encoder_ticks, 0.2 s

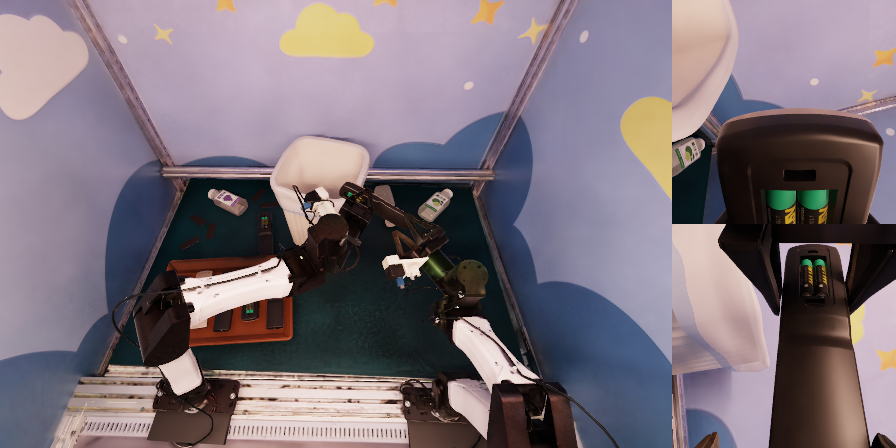R joints 5 62 23 53 -33 -75, 324 -192 306, 77 61 20, -7 -23 97, 70. L joints -56 101 79 21 -34 -75, 371 -95 348, 92 -40 -1, -11 -26 96, 49. Camera -123 -55 895, 61 3 -79, 4 -100 -1
2100,2751,2313,2656,1667,1200,70,1409,3202,2950,2290,1664,1194,49

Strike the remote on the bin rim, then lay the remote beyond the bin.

2108,2775,2346,2681,1683,1187,68,1398,3204,2952,2293,1667,1188,6
